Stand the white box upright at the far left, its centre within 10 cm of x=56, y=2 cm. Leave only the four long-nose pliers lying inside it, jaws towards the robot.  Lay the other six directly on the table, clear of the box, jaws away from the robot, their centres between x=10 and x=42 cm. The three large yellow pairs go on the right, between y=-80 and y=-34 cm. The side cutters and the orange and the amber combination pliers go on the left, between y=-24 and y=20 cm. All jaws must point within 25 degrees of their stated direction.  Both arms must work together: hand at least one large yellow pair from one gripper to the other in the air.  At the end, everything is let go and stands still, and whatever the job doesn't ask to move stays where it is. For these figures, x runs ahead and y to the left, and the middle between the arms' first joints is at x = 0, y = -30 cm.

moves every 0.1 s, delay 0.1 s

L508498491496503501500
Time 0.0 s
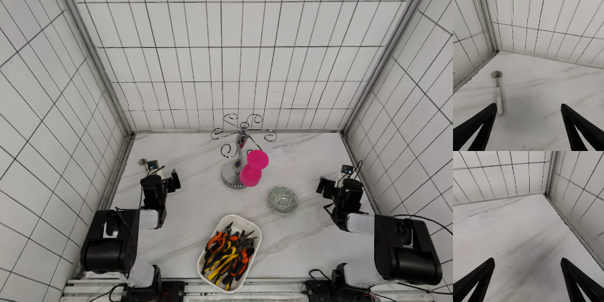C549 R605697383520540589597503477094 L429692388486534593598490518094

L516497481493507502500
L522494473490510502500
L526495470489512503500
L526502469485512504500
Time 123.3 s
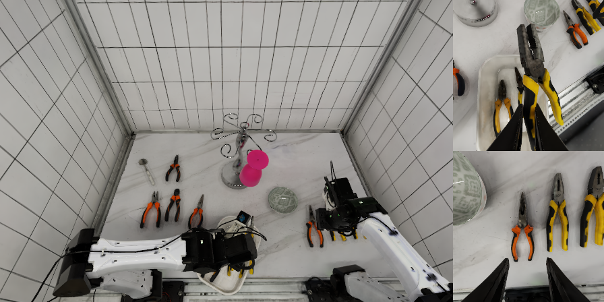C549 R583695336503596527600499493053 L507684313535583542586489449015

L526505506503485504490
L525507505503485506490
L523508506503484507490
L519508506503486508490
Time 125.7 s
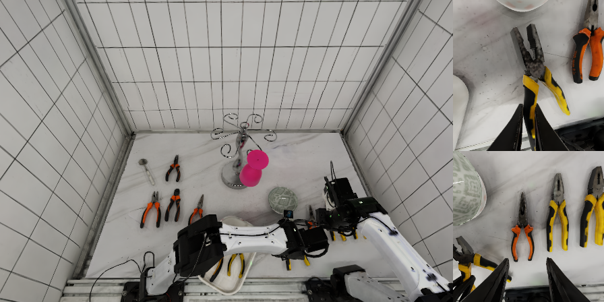C549 R583695336503596527600499493053 L548708319516595527598488486015

L481518498491502511490
L479516495493503512490
L477515493495503512490
L477514493495503512490
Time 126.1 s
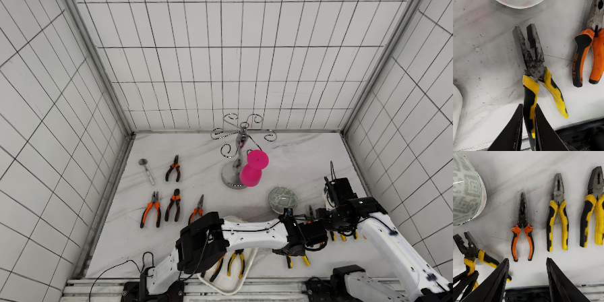C549 R583695336503596527600499493053 L549709321516596522598486487015

L477514493495503512490
L477514493496503512490
L478514494496502511490
L479513494497502511490
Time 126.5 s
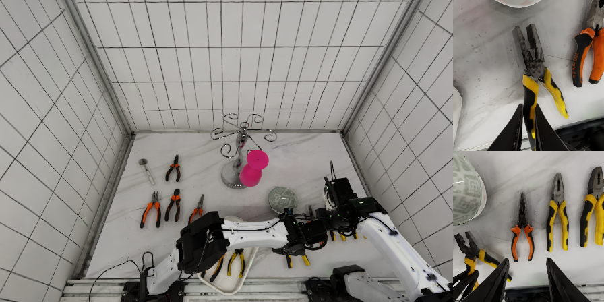C549 R583695336503596527600499493053 L549709321517596521598486487015

L479513494497502511490
L479513494497502511490
L479512495498501511490
L479512495498501510490
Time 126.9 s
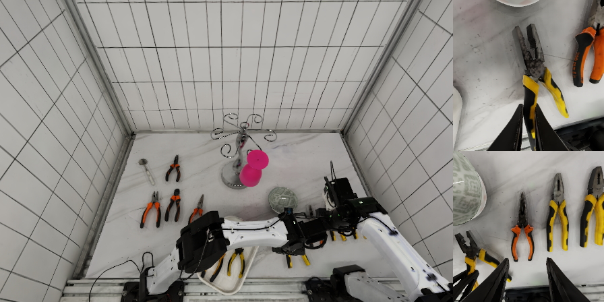C549 R583695336503596527600499493053 L549709321517597519598486486015

L479512496499501510490
L480511496499501510490
L481511496499501509490
L484510497499500508490
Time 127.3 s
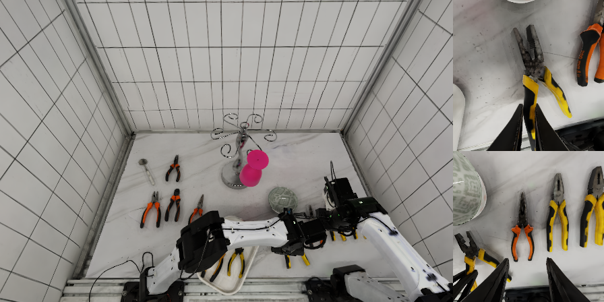C549 R583695336503596527600499493053 L547711320513597518598489486016

L491505499500500504490
L501497502
L505494503502498497490
L506494503502497496490
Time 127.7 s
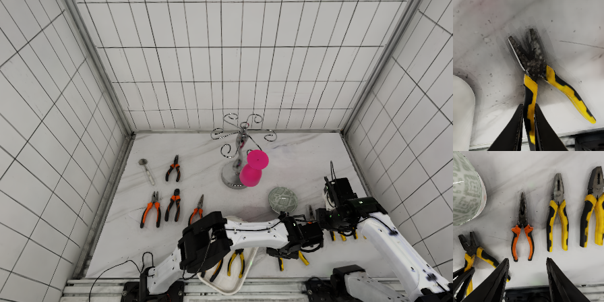C549 R583695336503596527600499493053 L543714319505599516599497483015

L506494503502497496490
L506494503501498496490
L505494503501498497490
L506494503501498497490
